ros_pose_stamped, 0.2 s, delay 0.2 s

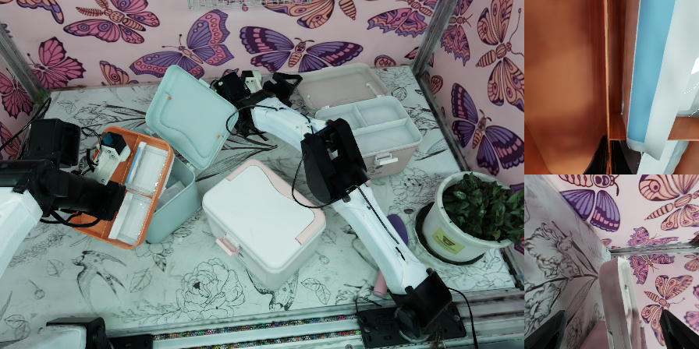R 575 -147 100, 60 -78 -18, -1 -23 97, 84. L 258 248 156, 37 -23 -90, -45 -89 4, 2. Camera -128 5 782, 55 -6 -83, -10 -99 0
right_pose: {position: {x: 0.5746, y: -0.1474, z: 0.0999}, orientation: {x: 0.743, y: 0.194, z: 0.249, w: 0.591}}
right_gripper: {position: 0.0845}
left_pose: {position: {x: 0.2576, y: 0.2478, z: 0.1558}, orientation: {x: 0.949, y: -0.223, z: 0.212, w: 0.070}}
left_gripper: {position: 0.0022}

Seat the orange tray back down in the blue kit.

right_pose: {position: {x: 0.5749, y: -0.1472, z: 0.1006}, orientation: {x: 0.743, y: 0.193, z: 0.250, w: 0.591}}
right_gripper: {position: 0.0849}
left_pose: {position: {x: 0.2708, y: 0.2479, z: 0.1687}, orientation: {x: 0.934, y: -0.233, z: 0.261, w: 0.069}}
left_gripper: {position: 0.0000}
